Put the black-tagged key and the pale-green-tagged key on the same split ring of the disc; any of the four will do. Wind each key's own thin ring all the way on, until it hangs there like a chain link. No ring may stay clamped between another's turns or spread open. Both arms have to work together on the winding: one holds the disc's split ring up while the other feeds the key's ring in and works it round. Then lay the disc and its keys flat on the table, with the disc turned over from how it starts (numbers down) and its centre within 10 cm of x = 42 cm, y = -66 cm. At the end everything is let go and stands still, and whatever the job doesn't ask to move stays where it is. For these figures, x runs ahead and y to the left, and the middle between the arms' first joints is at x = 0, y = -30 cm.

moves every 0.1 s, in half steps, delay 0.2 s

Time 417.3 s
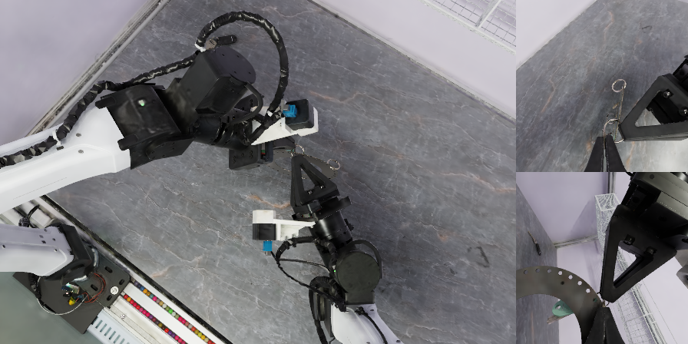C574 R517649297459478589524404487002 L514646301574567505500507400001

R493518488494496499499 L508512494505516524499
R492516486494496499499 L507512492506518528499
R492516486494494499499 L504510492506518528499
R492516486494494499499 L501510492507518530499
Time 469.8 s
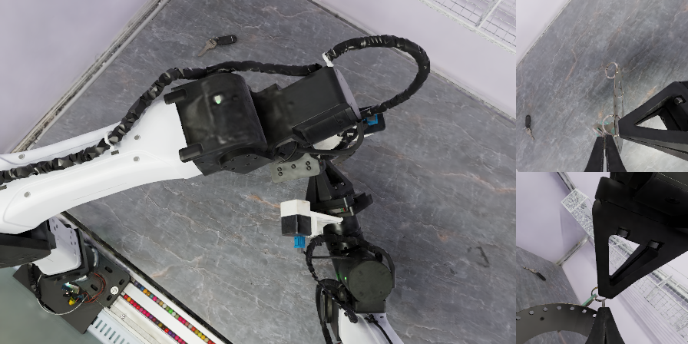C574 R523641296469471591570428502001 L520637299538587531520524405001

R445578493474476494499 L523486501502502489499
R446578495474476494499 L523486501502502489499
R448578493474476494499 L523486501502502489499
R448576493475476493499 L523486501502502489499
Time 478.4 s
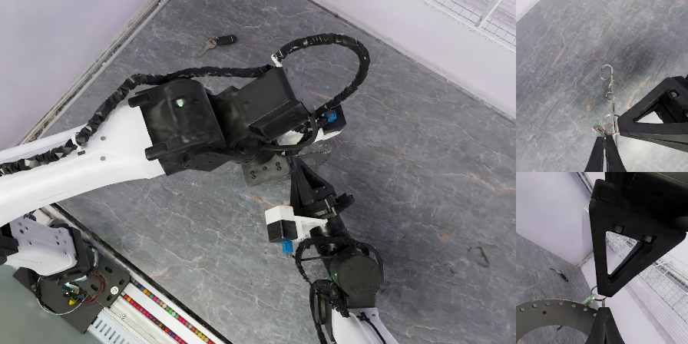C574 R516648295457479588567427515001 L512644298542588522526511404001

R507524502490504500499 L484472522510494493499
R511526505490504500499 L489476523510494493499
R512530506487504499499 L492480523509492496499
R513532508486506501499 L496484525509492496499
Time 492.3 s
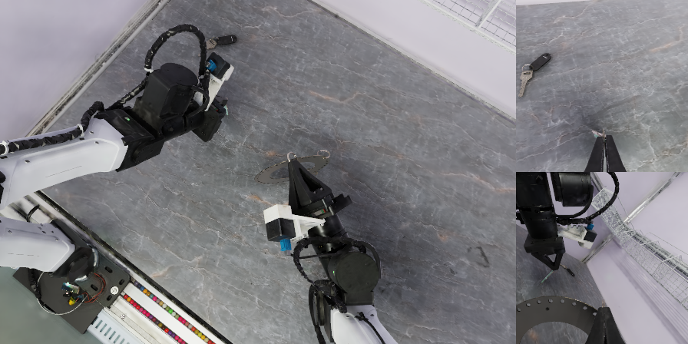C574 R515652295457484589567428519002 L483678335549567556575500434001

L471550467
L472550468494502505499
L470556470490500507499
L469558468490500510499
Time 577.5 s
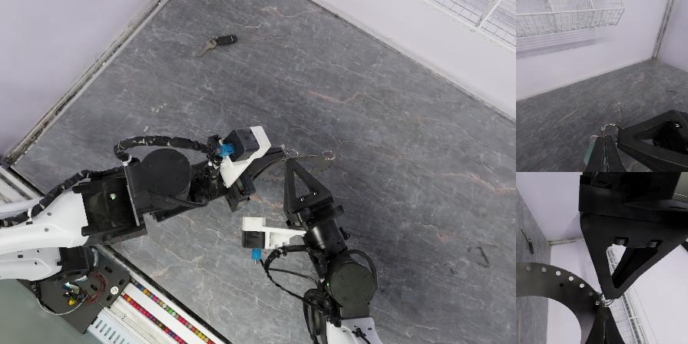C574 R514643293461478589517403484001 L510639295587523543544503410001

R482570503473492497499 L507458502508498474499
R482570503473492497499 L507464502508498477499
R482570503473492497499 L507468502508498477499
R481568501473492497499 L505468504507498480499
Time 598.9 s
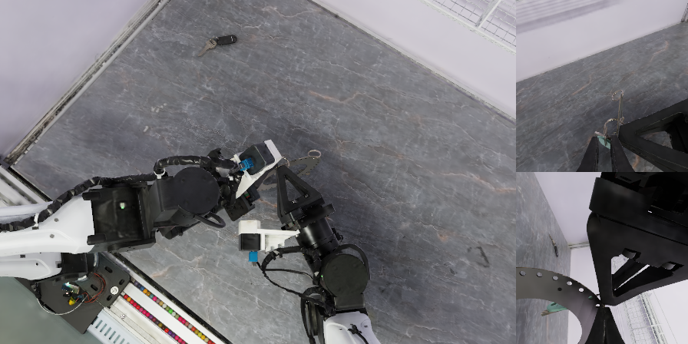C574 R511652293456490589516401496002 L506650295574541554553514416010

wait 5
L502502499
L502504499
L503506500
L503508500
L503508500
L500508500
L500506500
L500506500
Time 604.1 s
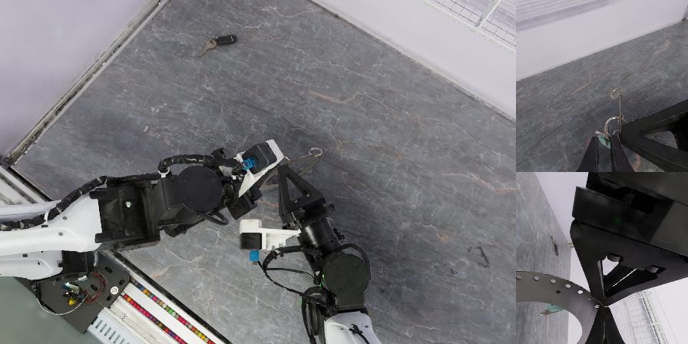C574 R511652293457490590516401497002 L507652296574541554553514416010

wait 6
L502498499
L503498498
L503498498500500500490
L503498498500500500490
L503494498
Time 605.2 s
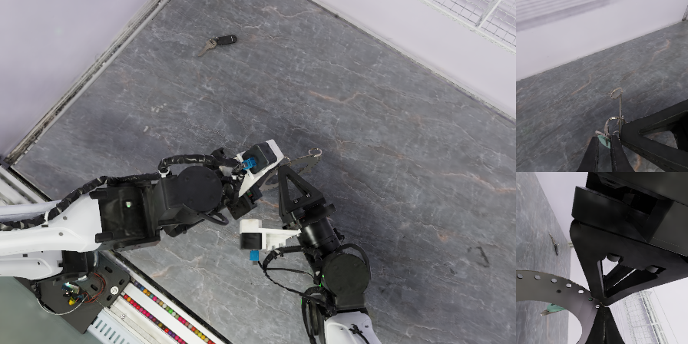C574 R511652293457490590516401496001 L507652296574541554553514416006

L502494499
L502494499
L503494500
L503494500
L501494502
L501496502
L501496502
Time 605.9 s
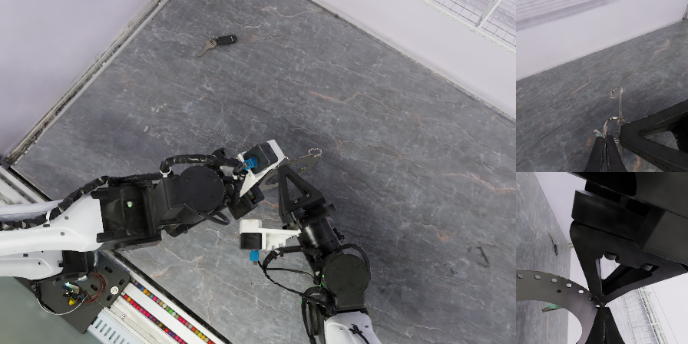C574 R511652293457490590516401496001 L508652296574542553553514416002

L500496500
L500496503
L500496503
L500496503
hold
L497492500502502499498
L497486500
L496482498502506499498
L495476496503508498498
L494472495502510496498
R500506500 L494470495502512496498
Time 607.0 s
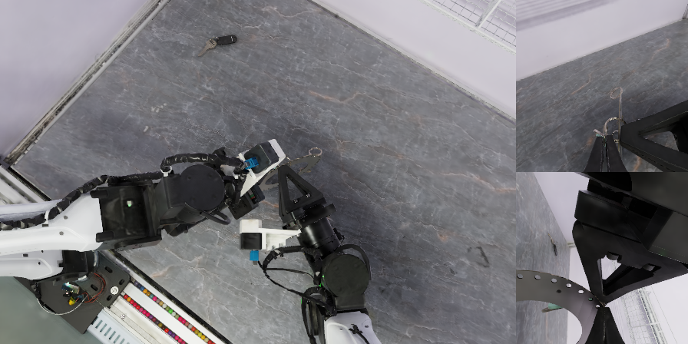C574 R511652293457489590516401496001 L508651296573542553552515416002

R501506502 L495472496502512496498
R501506502 L495472496503510498498
R504508502 L495472496504510495498
R504508502 L498468497505508494498
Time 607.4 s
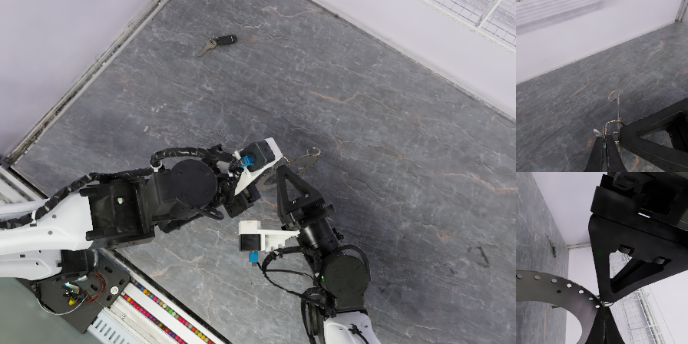C574 R511651293456488589516401495001 L507649296576541551549515414002

R504508502 L499466498506508491498
R504508502 L502462499506508488498
R504510502 L502458499506508488498
R504510502 L502456499507508485498
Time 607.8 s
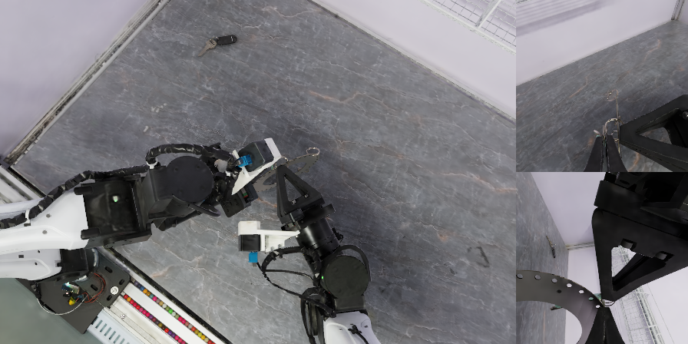C574 R510651293456488589516401495001 L506648295577542548547515413002

R504510502 L502452499507508485498
R504510502 L503448498507508482498
R504512502 L503446498509508481498
R503512500 L505442496509508481498
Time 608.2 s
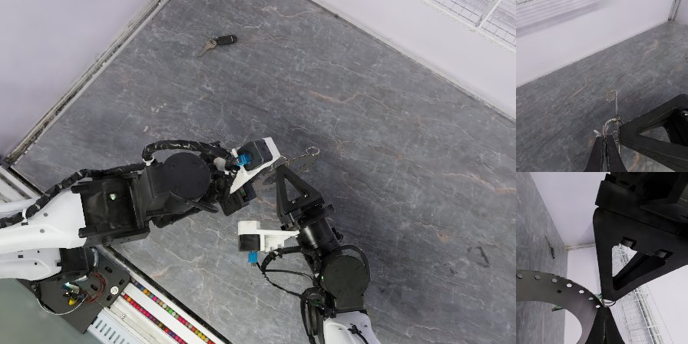C574 R510651293456488589516401494001 L506648295578542547545516412002

R501512502494502499499 L506438498509508479498
R501514502493502500499 L506436498509508479498
R501514502493502500499 L506436498509508479498
R504516502493502500499 L506438498509506479498
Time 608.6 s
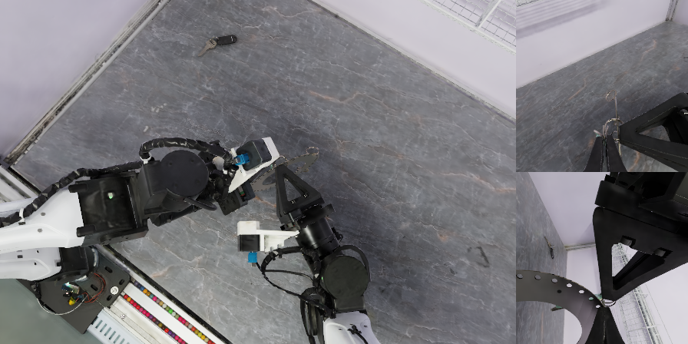C574 R510650293456487589516402494001 L506647295578542546543516411002

R504516502494502499499 L506438498508506477498
R503516500 L506438498508506477498
R503514500 L506438498508504477498
R503514500 L506438498508504477498
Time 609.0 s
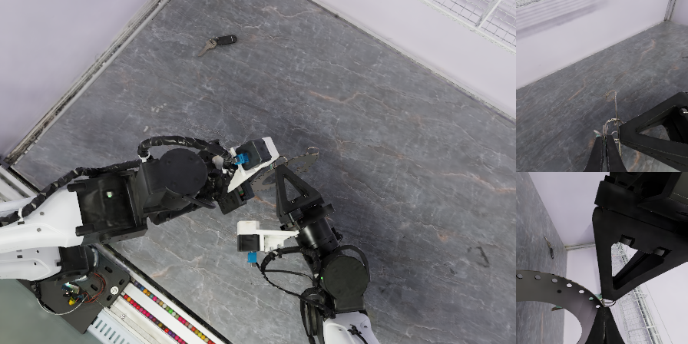C574 R510650293456487589516402494002 L506647295579542545542516411002

R504516502 L506440498509504479498
R504520502493502500499 L507446500507502480498
R505524504492502499499 L508454501507502482498
R505530504490502500499 L510460503505500484498
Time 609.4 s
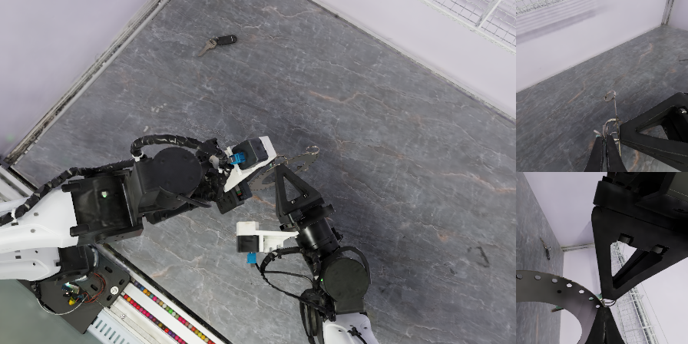C574 R510648293456485588517402492002 L506645295580540544542516410002

R505530504490502500499 L510462503505500484498
R505528504490502500499 L510462503505500484498
R505530504490502500499 L510464503504500485498
R502532503487500499499 L507466502505500486498
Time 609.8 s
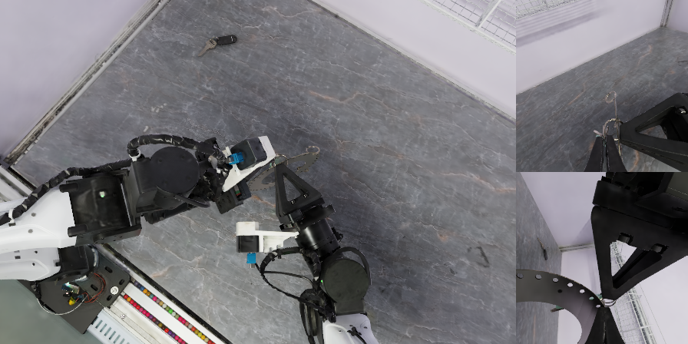C574 R510647292456483588517402490002 L506644295581539544541516410002

R502534503487500499499 L507470502503500488498
R501536502486500498499 L506474501505500489498
R501538502486500498499 L506476501503500490498
R501540502484500499499 L506476501503500490498
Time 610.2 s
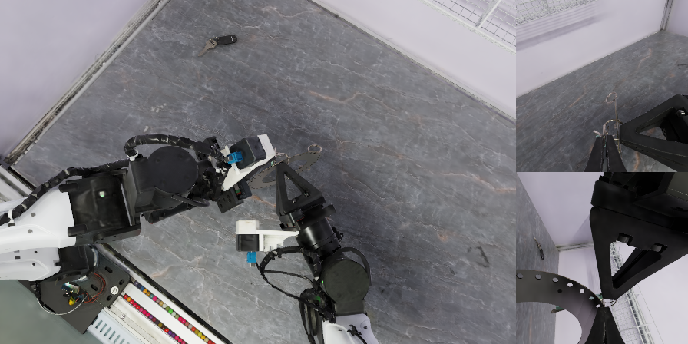C574 R510646293457482588517402488002 L506643295582537544541516410002

R501540502484500499499 L506478501503500490499
R501540502484500499499 L506478501503500490498
R501542502484500499499 L507480502503500490498
R501542502484500499499 L505480504503500490499
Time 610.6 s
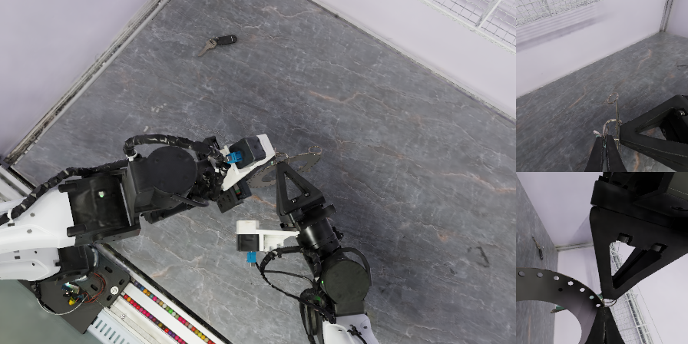C574 R510646293457481588517402488002 L506642295582536544541516410002

R501542502484500499499 L505480504501500492499
R501544502483498497499 L506482501502500493498
R500544503483498497499 L506482501502500493499
R500544503483498497499 L506482501502500493499
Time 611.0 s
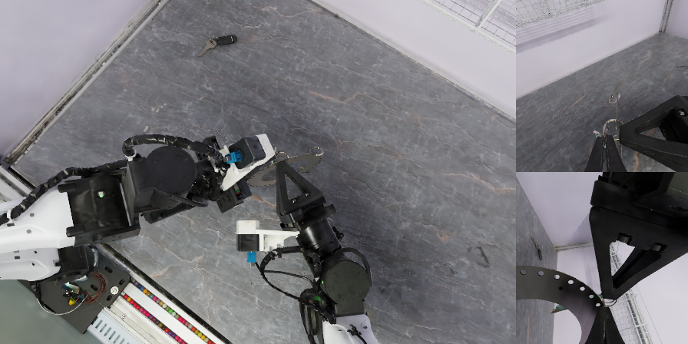C574 R510645293457481588517402487002 L506642295582536544541516410002

R501544502483498497499 L505482504502500493499
R501544502483498497499 L505482504502500493499
R500544503483498497499 L506482501502500493499
R500544503483498497499 L506482501502500493499
R501544502483498497499 L506482501502500493499
R501544502483498497499 L505482504502500493499
R500544503483498497499 L505480504505500486499
R500544503483498497499 L507478502509502481499
R500544503483498497499 L507476502511502477499
R498550501482498499499 L507478500512504476499
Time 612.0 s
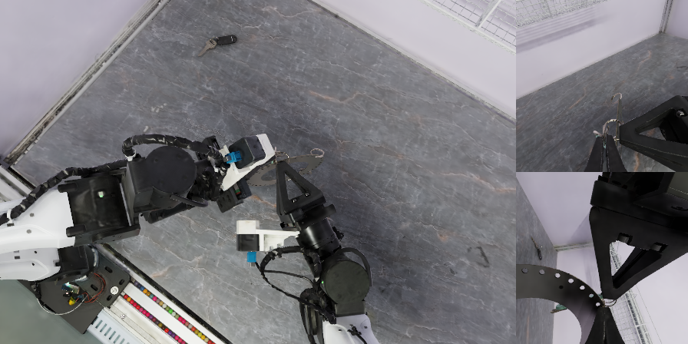C574 R510645293457481588517402487002 L506642295582536544541516410002

R497552500480498497499 L507476500514504475499
R497552500480498497499 L507474500514504472499
R497554500480496497499 L507472500516504471499
R494554499479496498499 L507470500516506471499
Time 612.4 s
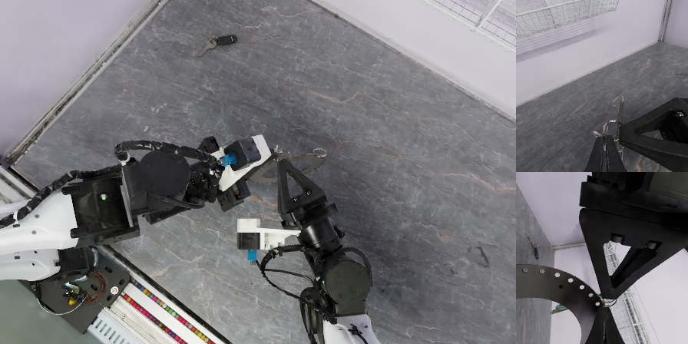C574 R511644293458480588517403486001 L507641295585528545542516411002

R494556499479496498499 L508470501516506471499
R496558501478496497499 L510470503516506471499
R496562501476496498499 L511470502516504471499
R494564499476496498499 L511470502515504469499
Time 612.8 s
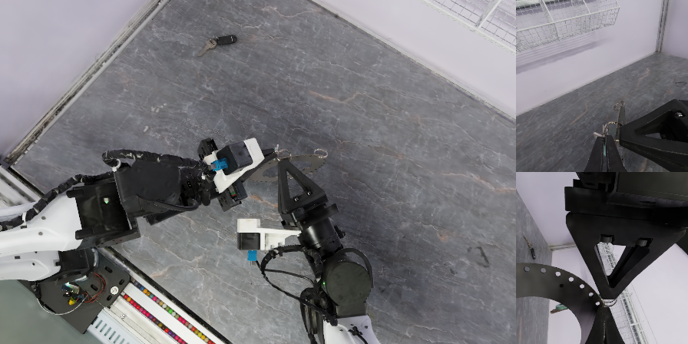C574 R511643293458478588518403484001 L507640295588519544542517411002

R492564499476494498499 L508468501515504469499
R489564498476494498499 L507466500516506468499
R486564498476492498499 L506462501516506468499
R485566496475490496499 L504460499518506467499
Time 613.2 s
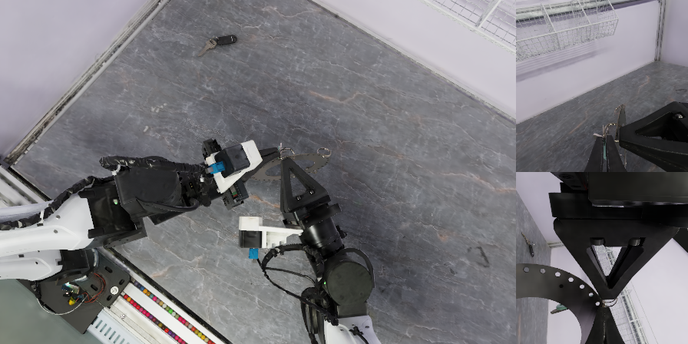C574 R512643293460478589518403484001 L508640296589512544542518411002

R482566496475490496499 L504458499517506465499
R479566495475488496499 L502456499518506464499
R476568495475488496499 L499458498515504469499
R472568493475486496499 L495458496513502473499
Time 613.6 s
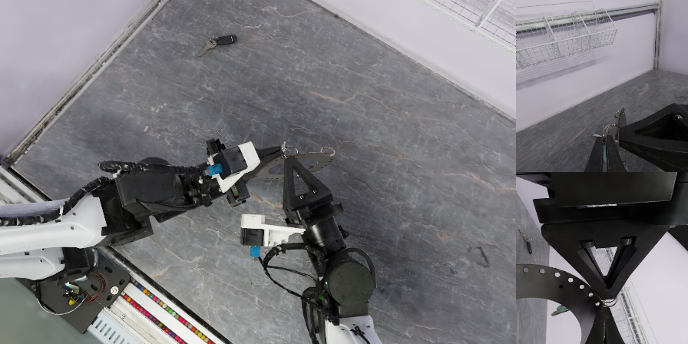C574 R514642294462477590518403483001 L510639296591503542541518411002

R471570491475484496499 L492460496511502477499
R471572491474484494499 L493464498510502480499
R470576492472484496499 L493472498509502481499
R471578494472484496499 L493478498509500481499
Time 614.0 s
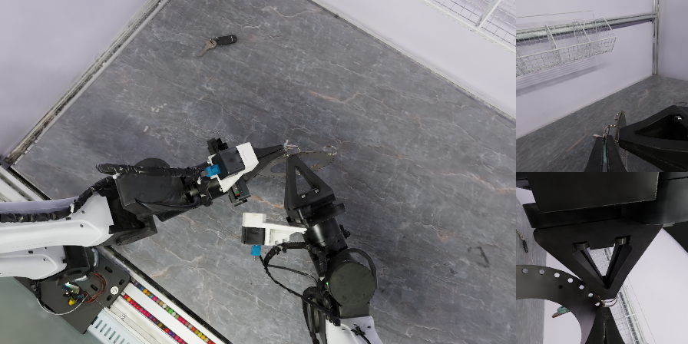C574 R514641294463476590518403481001 L510638296591498541541518411002

R471576494472484496499 L493480498507500482499
R470576492472484496499 L493484498508500484499
R470576492474484494499 L493490498507500485499
R471574491474484494499 L493490498505500486499
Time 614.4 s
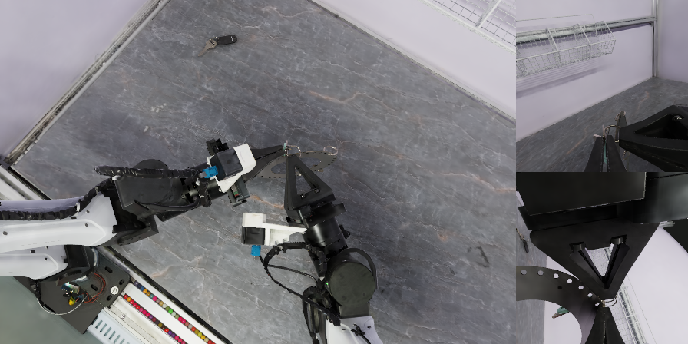C574 R514641294463476590518403482001 L510638296591496541541519411002

R471572491474486494499 L493488498505500486499
R471572491475486496499 L492486496505500489499
R471570491475486496499 L493486498505500489499
R472570493475486496499 L495486496505500489499
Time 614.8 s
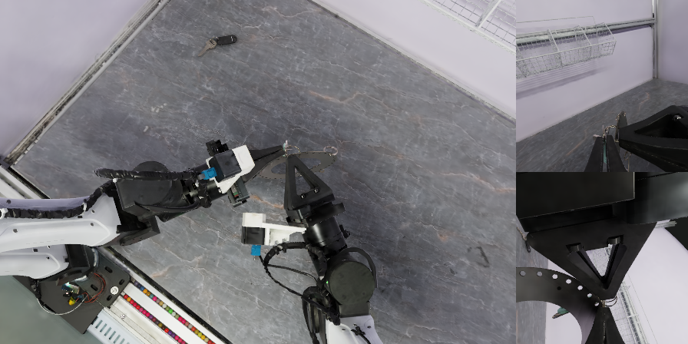C574 R514642294463477590518403483001 L510639296591494541541519411002

R472570493475486496499 L493486498505500489499
R474570492475486496499 L495484496505500489499
R474568492476486495499 L495482496503500490499
R474566492478486497499 L496480495503502490499
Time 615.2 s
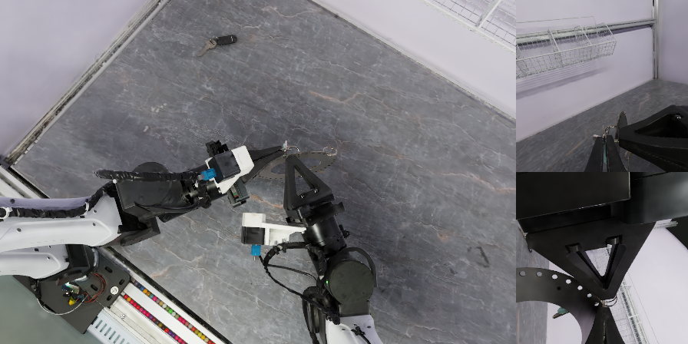C574 R514643294462478590518403484001 L510640297591493541542519411002

R474564492478486497499 L496478498505500489499
R474564492478486497499 L496478498505500489499
R476564491478486497499 L498478497505502489499
R476562491479488495499 L496476498505500489499
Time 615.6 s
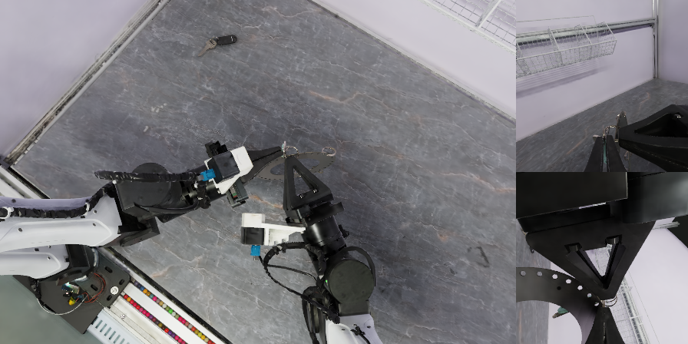C574 R514643294462479590518403484001 L509640297591493541542519411002

R476562491479488495499 L498476497505502489499
R476560491480488497499 L498474497505502489499
R476560491480488497499 L496474498505500489499
R476560491480488497499 L498474497505502489499
R476560491480488497499 L498474497503502490499
R476560491479488495499 L498474497505500489499
R476560491480488497499 L498474497505502489499
R476560491480488497499 L498474497503500490499
R476562491479488495499 L497474500503500490499
R476560491480488497499 L498474497505500489499
R476560491480488497499 L496474501503500490499
R476560491480488497499 L494484499503500490499
R476560491479488495499 L493492498503500490499
R476560491479488495499 L492500496503500490499
R477560492480488497499 L493506498501500492499
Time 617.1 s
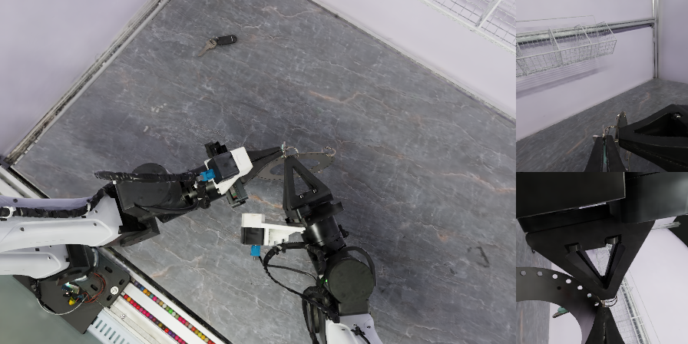C574 R513643294462479590518403485001 L509641296591493541542519411002

R480558493480488497499 L493512498501500492499
R480554493483488497499 L492514499501500494499
R481548491485490496499 L492516499501500494499
R484534495489492498499 L492512499500500493499
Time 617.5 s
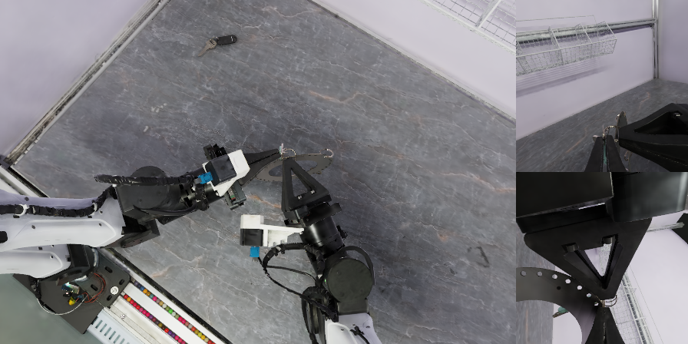C574 R513645294461481590517402487001 L509642296591492541542518411002

R486520495492494499499 L493498498502500489499
R490512497494494499499 L493496498502500489499
R492508496 L493496498502500489499
R493504498 L493496498502500489499
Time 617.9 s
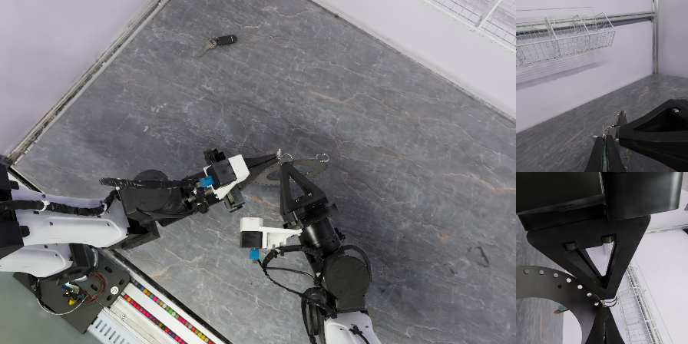C574 R512650294459487590517402493001 L508648296591494541541518411002

R493498498 L492496499502500489499
R493492498 L490494497502500486499
R495486496506498501499 L490492497502500486499
R496482498508498501499 L490486497502500486499
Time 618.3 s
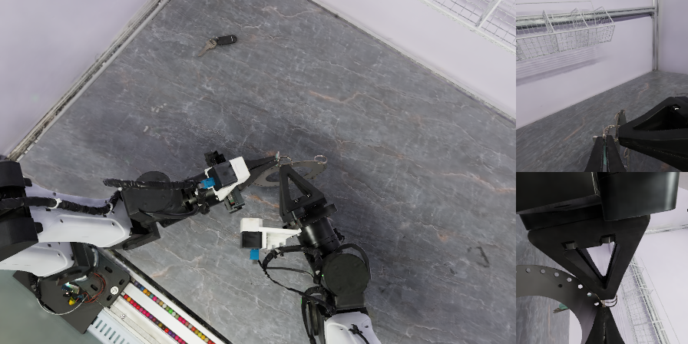C574 R512653294458491590516401497001 L508651296591496541541519411002

R496474498511498502499 L490478497504500485499
R496472498511498502499 L490476497503500483499
R496476498510498500499 L490476497503500483499
R497478500508498501499 L490478497504500485499
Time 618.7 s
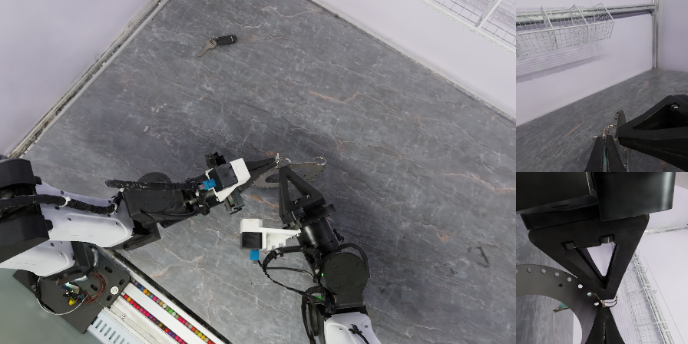C574 R512655293458493591516401500001 L508652296591497541541519411002

R497480500507498500499 L490480497502500486499
R497482500507498500499 L492480499502500486499
R498482501507500500499 L493480498503500488499
R500482500507500500499 L494478499503500488499
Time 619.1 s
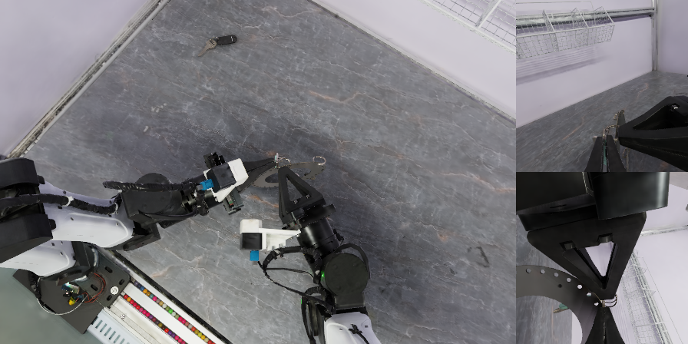C574 R511654293457492590516401499001 L507652296591495541541518411002

R500482500507500500499 L494478499505500489499
R500482500507500500499 L494478499505500489499
R501482502507502500499 L496478498505498489499
R501482502507502500499 L497476500503498490499
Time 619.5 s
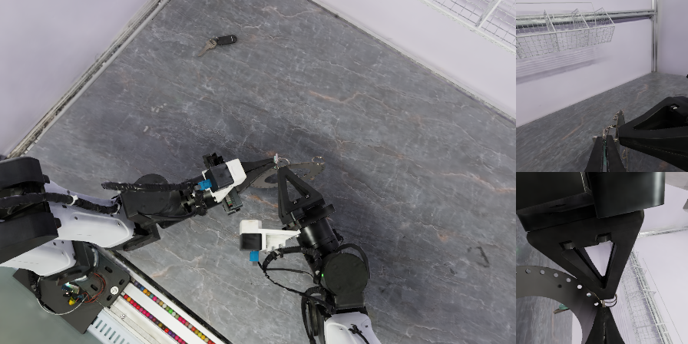C574 R511654293457492590516401499001 L507652296591494541541517410002

R501482502506502501499 L496476501503498490499
R501482502506502501499 L495478504504498492499
R501484502506502501499 L495478504504498492499
R501484502 L496478501504498492499
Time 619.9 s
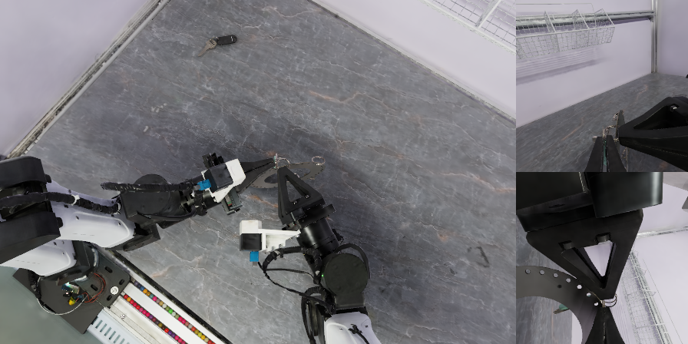C574 R511654293457492590516401499001 L507652296591493541541517410002

R501486502 L497480500504498492499
R501488502 L497482500502498493499
R501488502 L497482502502498493499
R501490502 L495484504502498493499
R500492500 L497486502504498495499
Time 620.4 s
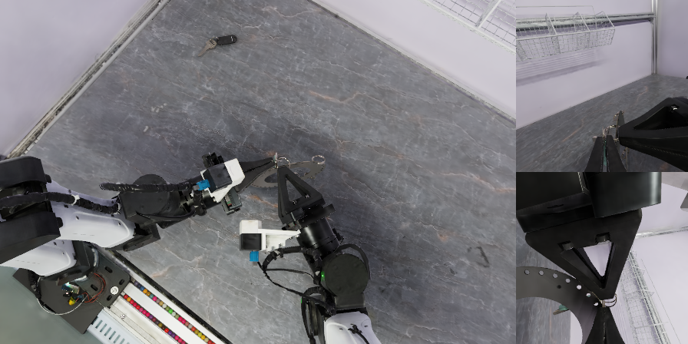C574 R511653293457491590516401498001 L507651296591492541541517411002

R502494499 L497486500
R502494499 L497488500
R502496499 L498488501
L498490501
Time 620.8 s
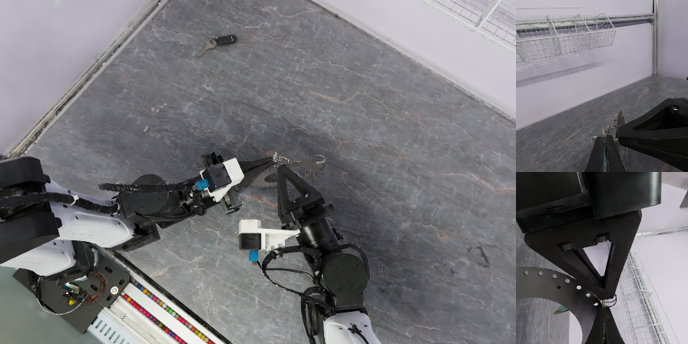C574 R511653293457490590516401497001 L507650296591492541542517411002

L498490501
L498490501
L499490498
L499490498
L499492498
L498492501
L500492500
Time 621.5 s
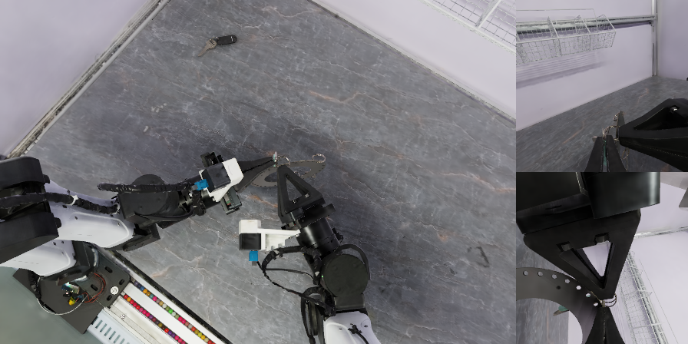C574 R511652293457489590517401496001 L507650296591491541542517411002

L500494500
L499494498
L500494500
L500494500
L500494500
L500494500
L498494501
L499494498
L500494497
L500494497500500497514
L499494498500500497507
L500494497
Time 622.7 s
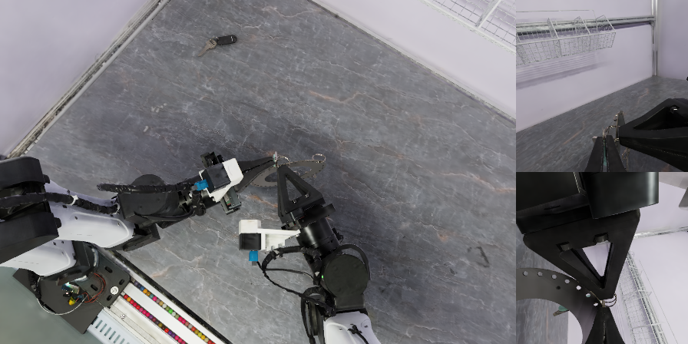C574 R511652293457489590517401496001 L507650296591491541542517411002

R500492500 L502506499
R500486500506500501499 L503514498496500505500
R500486500507500500499 L504518499496500508500
R500486500507500500499 L504520499496500508500
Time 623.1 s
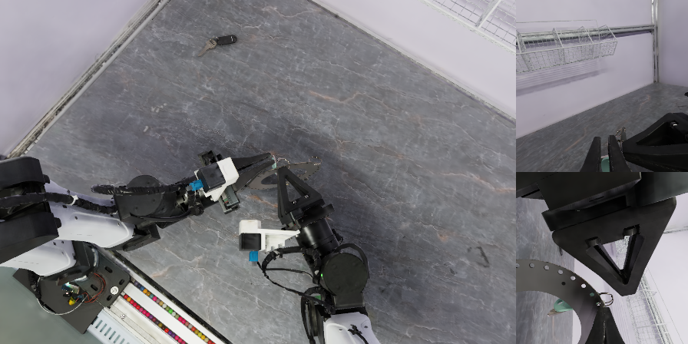C574 R511654293457492590516401499001 L506647296590486541543517411006

R500486500506500501499 L503520500496500508500
R500486500 L503520500496500508500
R500488500 L502522499496502508500
R500490500 L498522497496502508500
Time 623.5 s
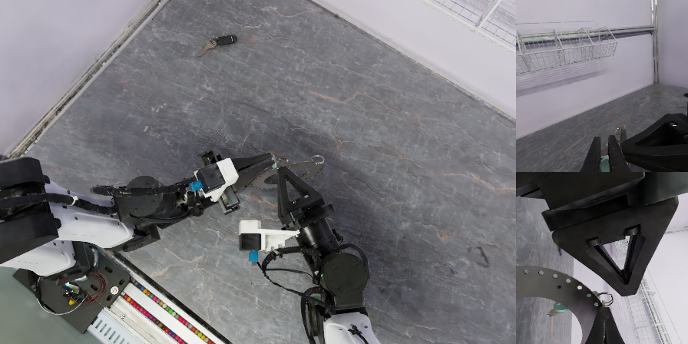C574 R511654293457492590516401498001 L506646295590485541543517411006

R501492502 L492522496496500508500
R501494502 L489524495496500508500
R500496503 L489524495496500508500
L493524498496500508500
